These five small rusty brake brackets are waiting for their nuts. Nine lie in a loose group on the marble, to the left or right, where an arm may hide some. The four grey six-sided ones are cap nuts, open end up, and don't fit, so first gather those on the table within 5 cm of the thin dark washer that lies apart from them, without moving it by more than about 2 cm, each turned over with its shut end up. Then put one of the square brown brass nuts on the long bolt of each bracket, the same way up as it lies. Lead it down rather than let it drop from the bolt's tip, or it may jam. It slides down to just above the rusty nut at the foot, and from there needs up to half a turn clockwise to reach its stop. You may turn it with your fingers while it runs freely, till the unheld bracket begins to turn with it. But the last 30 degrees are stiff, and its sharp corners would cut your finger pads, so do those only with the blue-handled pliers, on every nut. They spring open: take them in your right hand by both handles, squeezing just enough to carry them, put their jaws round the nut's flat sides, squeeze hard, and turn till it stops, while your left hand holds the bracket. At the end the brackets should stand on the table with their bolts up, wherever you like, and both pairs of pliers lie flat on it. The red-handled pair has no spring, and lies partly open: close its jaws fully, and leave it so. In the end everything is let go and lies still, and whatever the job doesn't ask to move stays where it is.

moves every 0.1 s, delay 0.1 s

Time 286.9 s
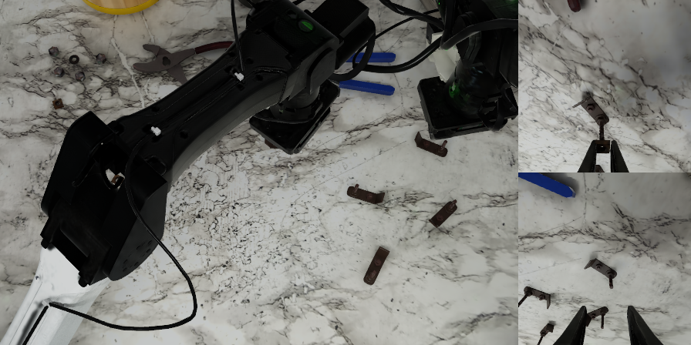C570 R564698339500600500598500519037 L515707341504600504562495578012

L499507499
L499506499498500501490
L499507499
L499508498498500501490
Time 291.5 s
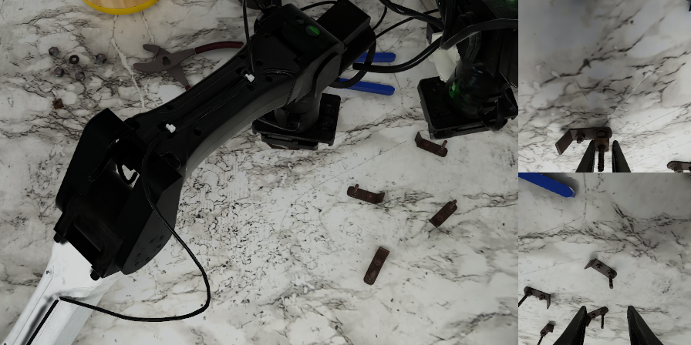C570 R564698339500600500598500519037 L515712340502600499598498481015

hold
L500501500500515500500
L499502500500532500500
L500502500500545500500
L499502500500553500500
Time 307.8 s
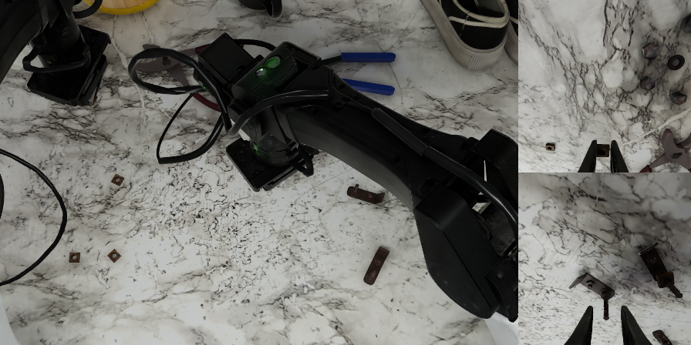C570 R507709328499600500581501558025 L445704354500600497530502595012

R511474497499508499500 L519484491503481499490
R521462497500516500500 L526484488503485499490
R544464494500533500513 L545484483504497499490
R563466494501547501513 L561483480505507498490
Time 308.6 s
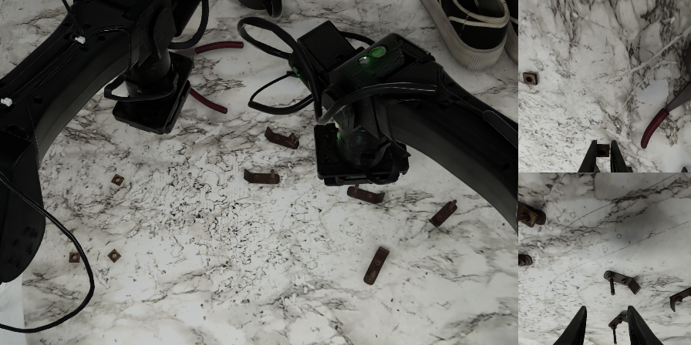C570 R539701323502600496599497489037 L478702342501600500542500591012

R550490500505550502500 L573486476506522496490
R535490501505538502500 L568487478505519496490
R516490502505523502500 L548497482503512497490
R505491502504512502500 L531505485501506499490
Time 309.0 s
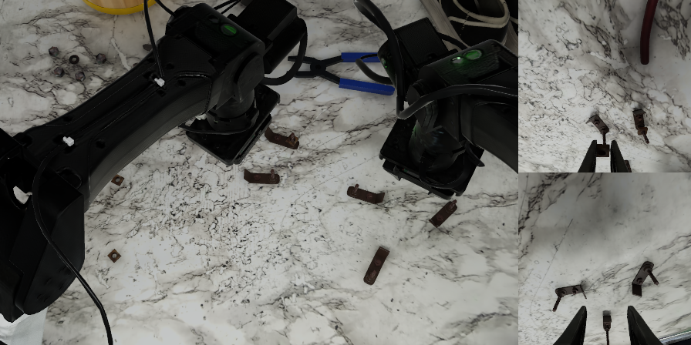C570 R554701322501600497585498447037 L501699333505600504562493578012

R501491501504505502500 L514508491
R501491501503503502500 L506507496
R501491500503502502500 L501506499
R501491501503501501500 L499505499
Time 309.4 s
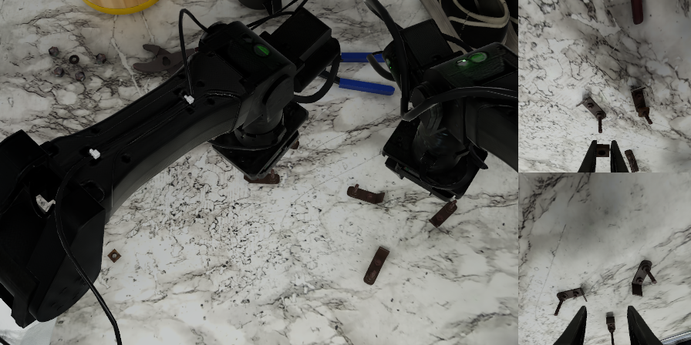C570 R554701323500600498583499444037 L505701331506600505565493576012

R501492500 L498504499
R501495500 L498503499
L498502499
L498502499
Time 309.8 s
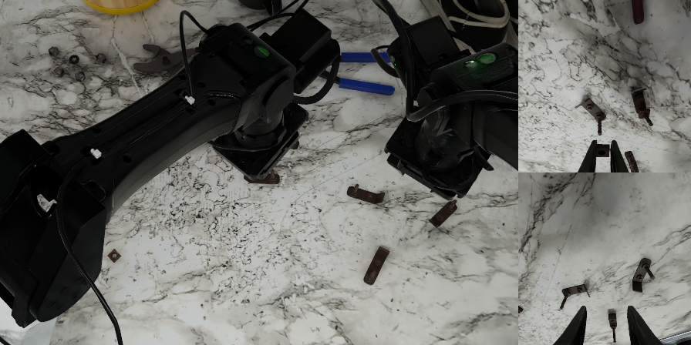C570 R553698323499600501582501443037 L505701331506600505564492576012

L498502498
L499502499
hold
hold
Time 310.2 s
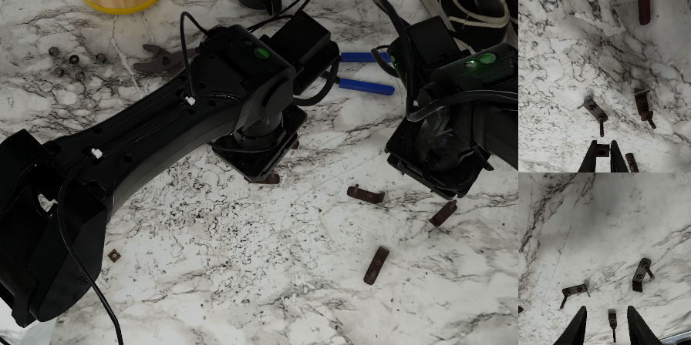C570 R553698323499600501582501443037 L504702331505600504563493577012

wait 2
L501500500
L502501499
L505503497
L507505496
L508505495
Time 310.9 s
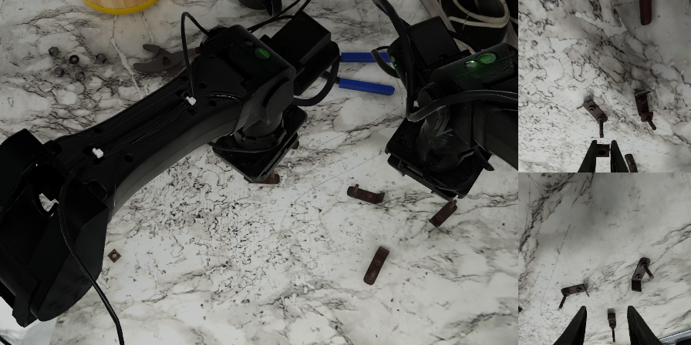C570 R554698323499600500582501443037 L505702330506600504563493578012

L507506495
L506507495
L504508496
L502509497
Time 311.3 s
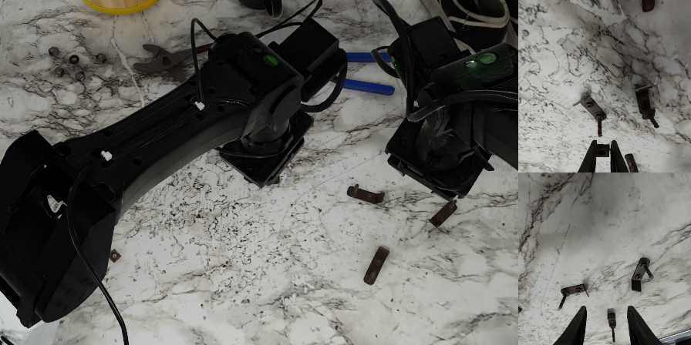C570 R554698323499600500582501443037 L507704329506600504563493578012

L502507498
L502505499
L502503499
L501502498
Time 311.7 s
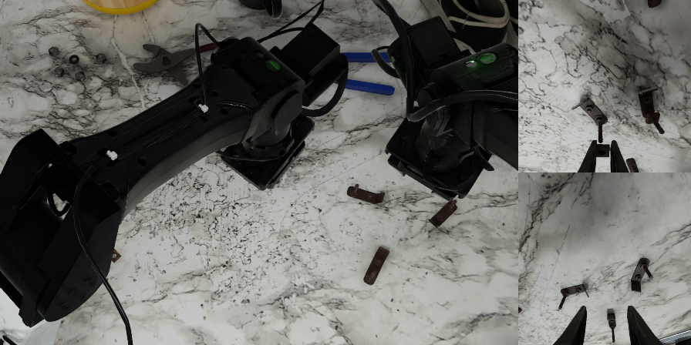C570 R554698323499600500582501443037 L507706329506600504563493578012

L501502498
L501502498
hold
hold
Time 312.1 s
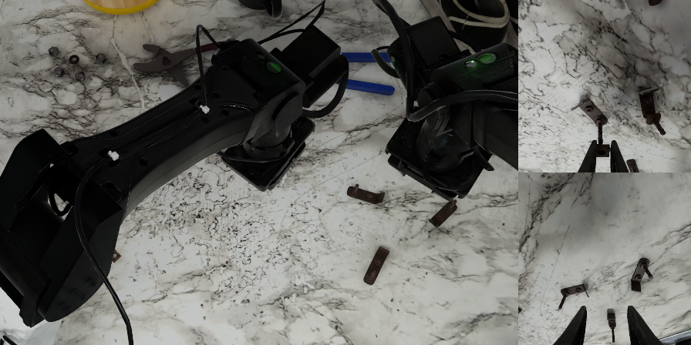C570 R554698323499600500582501443037 L507706329506600504563493577012

hold
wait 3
L499503499
L499506499499500501490
L499506499
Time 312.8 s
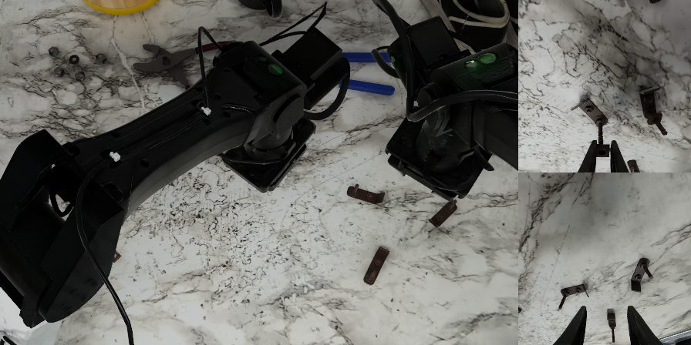C570 R554698323499600500582501443037 L507707329505600504563493577012

L499507499498500501490
L499510499498500502490
L498511498497500502490
L500500500500500500490
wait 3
L500499500
L500497500
L501493501501500499490
L501490501502500498490
L501486502503500497490
L502482502504500497490
L502480502504500496490
L502477502504500496490
L496476507503500496490
L490475512503500497490
L486474514501500499490
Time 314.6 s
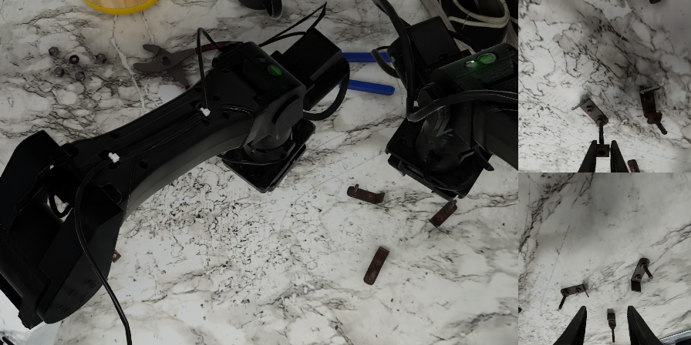C570 R554698323499600500582501443037 L507706329505600505563493577012

L485473514500500500490
L492478509
L498489500
L500496495
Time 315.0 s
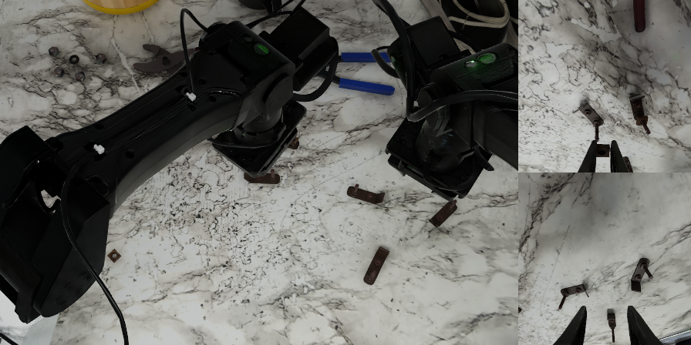C570 R554698323499600500582501443037 L504702332505600505561493579012

L499498497
L499498497
L500496499
L501494500
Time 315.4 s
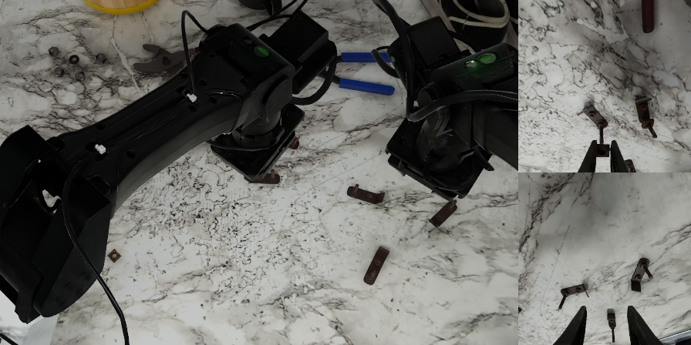C570 R554698323499600500582501443037 L503703331504600504562495579012

L502494501
L502494501
L502494501
L502494501
L501494501
L501494501
L501494501
L501494501
L501495501
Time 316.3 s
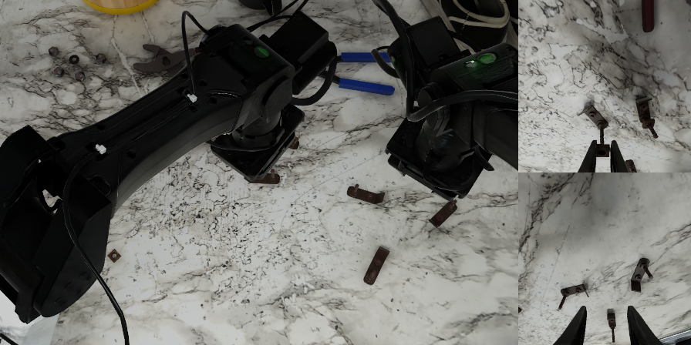C570 R554698323500600500582501443037 L503703331504600504562495578012

L501495501
L501495501
L501497500
hold
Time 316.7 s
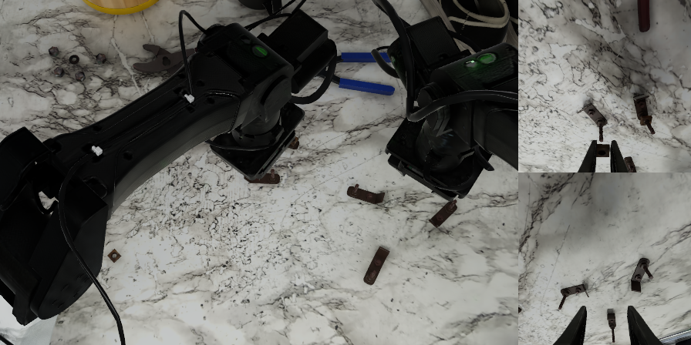C570 R554698323500600500582501443037 L504702332505600505563493578012

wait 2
L502501499
L503501498
L506503496
L508504494
L506504495
